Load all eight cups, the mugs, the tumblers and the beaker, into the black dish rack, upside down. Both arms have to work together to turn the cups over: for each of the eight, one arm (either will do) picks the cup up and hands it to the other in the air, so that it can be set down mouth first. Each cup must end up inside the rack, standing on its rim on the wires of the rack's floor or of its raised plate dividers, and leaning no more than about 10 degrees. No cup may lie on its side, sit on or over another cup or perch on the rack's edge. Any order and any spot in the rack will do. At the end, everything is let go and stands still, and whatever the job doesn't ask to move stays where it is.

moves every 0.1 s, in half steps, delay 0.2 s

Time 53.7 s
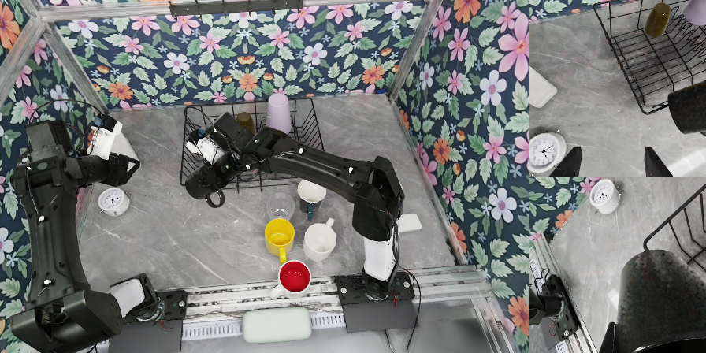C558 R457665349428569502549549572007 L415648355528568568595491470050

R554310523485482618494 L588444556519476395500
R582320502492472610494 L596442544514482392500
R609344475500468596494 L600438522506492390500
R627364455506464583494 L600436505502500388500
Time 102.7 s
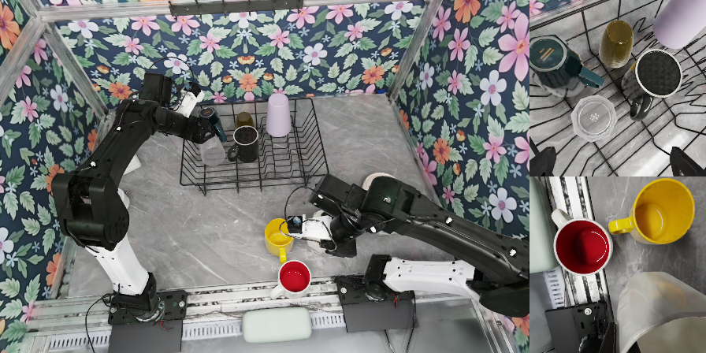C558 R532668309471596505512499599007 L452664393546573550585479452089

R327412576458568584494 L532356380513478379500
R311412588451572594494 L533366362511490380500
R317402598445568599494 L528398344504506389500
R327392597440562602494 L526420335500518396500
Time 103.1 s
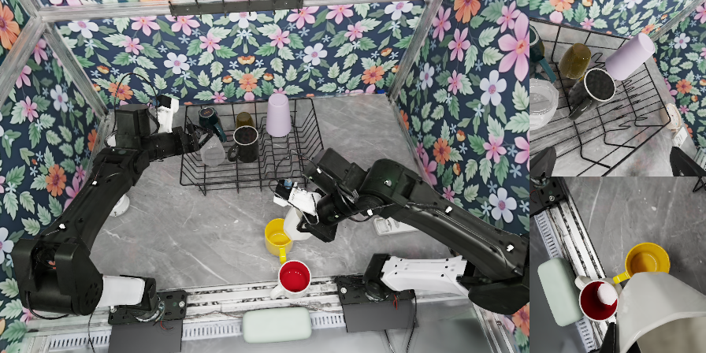C558 R516658315449586503540520590007 L455652374565541564570436469089

R346380598433550604494 L521458338496524412500
R360372598431542605494 L518486341492528425500
R387364593429528603494 L513500381492524446500
R405354585429518603494 L506504419494518463500
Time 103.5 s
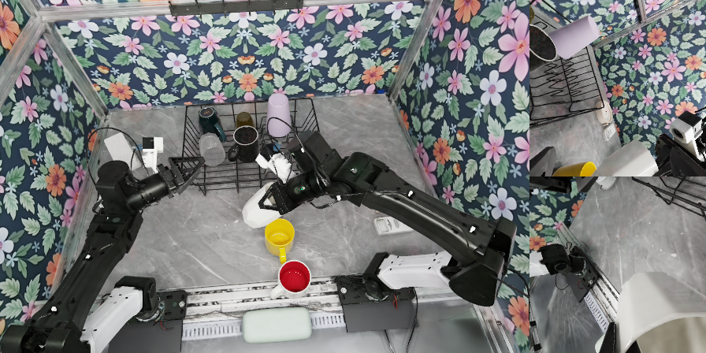C558 R495655329424565502555563555007 L459650348580508560530409472089

R436356573432504595494 L503492461498508479500
R462364560435492590494 L498490485501502490500
R489384545441484575494 L497482495505498495500
R509406534449478563494 L496484499507496498500
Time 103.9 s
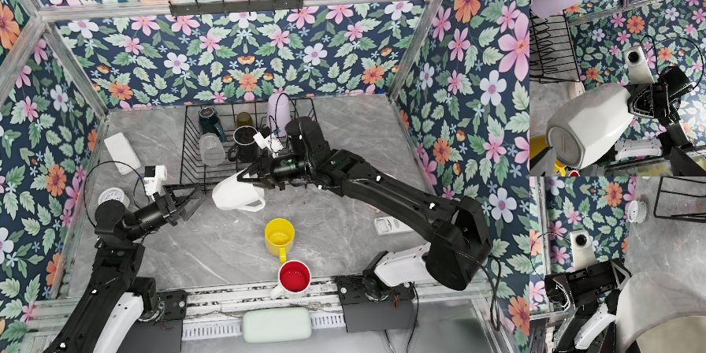C558 R483650344406535498534594508007 L460654335585497552511403476089

R517430521464480546494 L496484501507496498500
R518452516479486531494 L498484501507496498500
R512450503498490522494 L498486501505496497500
R506444500511492520495 L498486501505496497500
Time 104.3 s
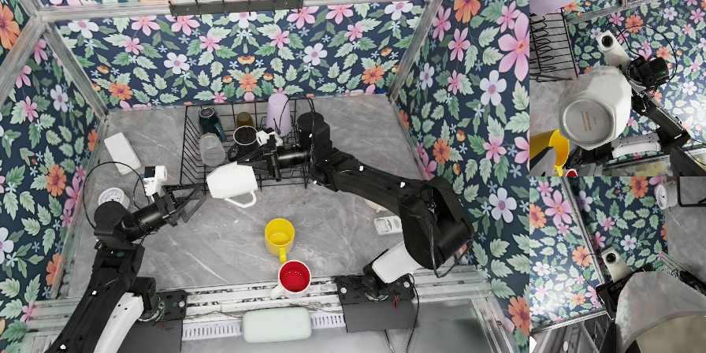C558 R483648352401512490514595471007 L460654335586496552510403476089

R504444501518494518495 L498486501507496498500
R503448503520496516495 L498488501506498500500
R502452507521498514495 L498492501
R504454509521500514495 L499496502
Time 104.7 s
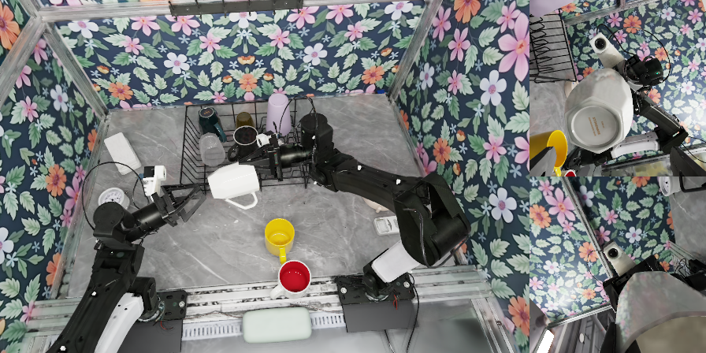C558 R484647351401508486513593465007 L460653334585495552509404475089

R502456509521500514495
R500458506518500511495
R499466504514500510495
R499474504510500507495
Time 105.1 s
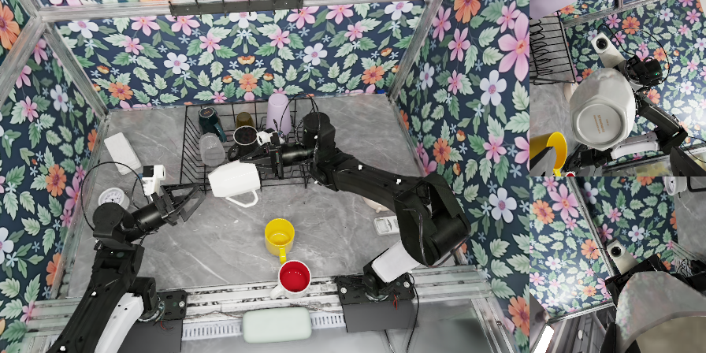C558 R484645352401506485510594468007 L460652335585494552509404474089

R499488502505502504495
R499496502
hold
hold
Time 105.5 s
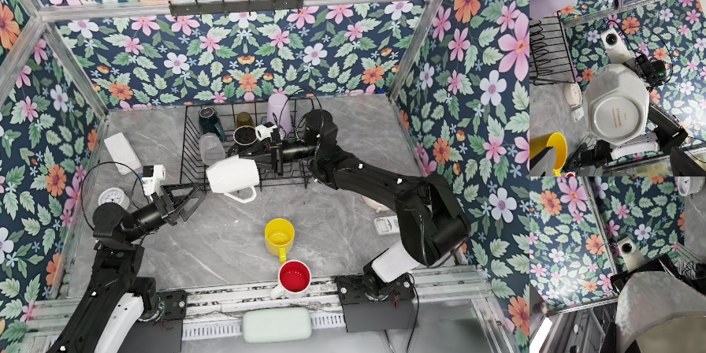C558 R484641352401503485507596473007 L460652335585494552509404474089

L504496514499492504506
L507494527496484507506
L528484539500484506500
L543482547503486505500
L554494551499490502500
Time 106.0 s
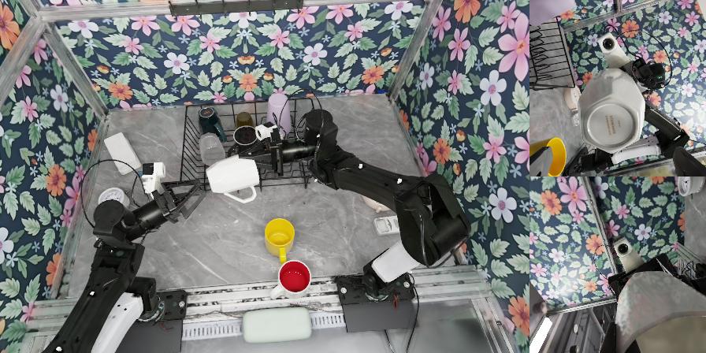C558 R484641352401503485507596473007 L462650336584494554511405472094

L556492551502492501500
L550492537502496499500
L543492525502500499500
L521488512
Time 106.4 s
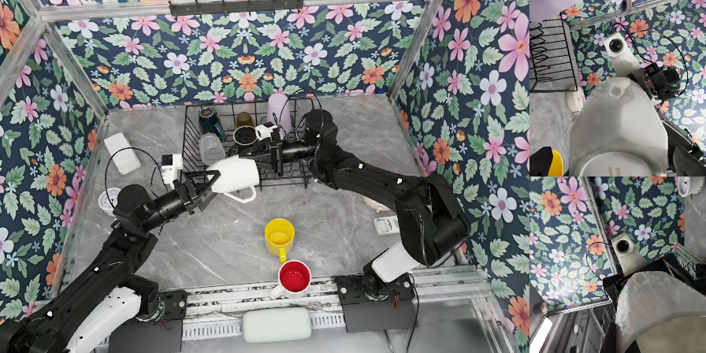C558 R484641352401503485507596473007 L472652343584500555515404478094

L509484505507500498500
L502484501507500498500
L502484499507500498500
L502486499
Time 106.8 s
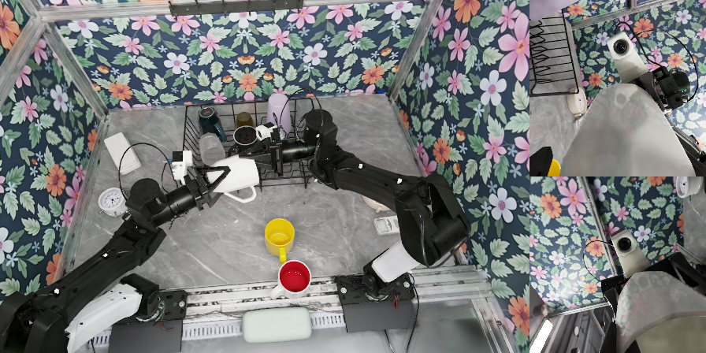C558 R484642352401503486507596472007 L476653345584501555515403479095

L502486499
L502488499
L502490499
L502496499
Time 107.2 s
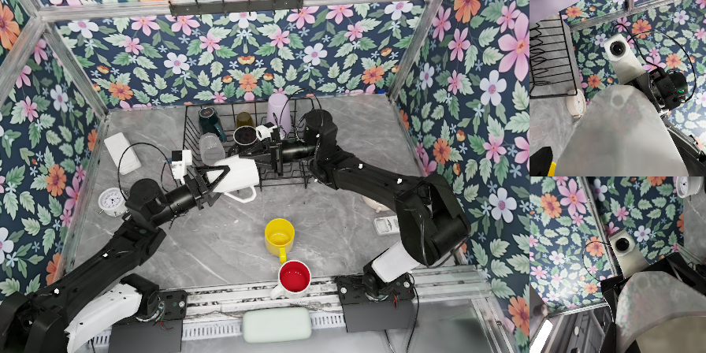C558 R484642352401503486507596472007 L476652345583500555515404477095

hold
hold
hold
hold
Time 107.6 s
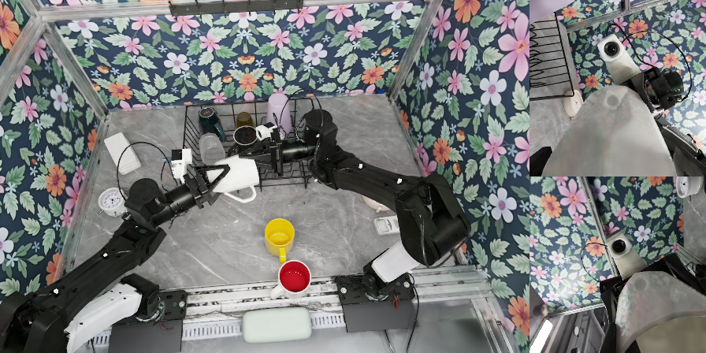C558 R484642352401503486507596472007 L476651345584499555514404476095

hold
L501502498498500501460
L501502498498500501460
L498504499498500501460
L498504499498500501460
L498504499498500501460
